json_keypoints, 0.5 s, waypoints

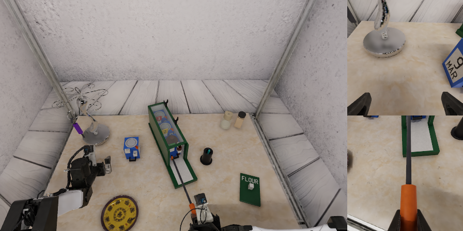R 128 -99 118, 67 26 -69, 28 -96 -8, 20. L 395 328 85, 90 3 -44, 4 -100 2, 94. Camera -75 5 863, 69 -4 -72, -4 -100 2
{"right": {"points": [47.2, -129.9, 200.7, 122.5, -80.2, 119.2, 133.6, -118.1, 116.0]}, "left": {"points": [287.2, 324.1, 137.7, 397.2, 270.8, 85.8, 392.4, 384.4, 83.5]}}

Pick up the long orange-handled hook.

{"right": {"points": [50.2, -139.3, 192.8, 130.4, -103.5, 110.4, 136.1, -122.7, 110.0]}, "left": {"points": [287.3, 324.1, 137.7, 397.3, 270.8, 85.9, 392.4, 384.4, 83.6]}}
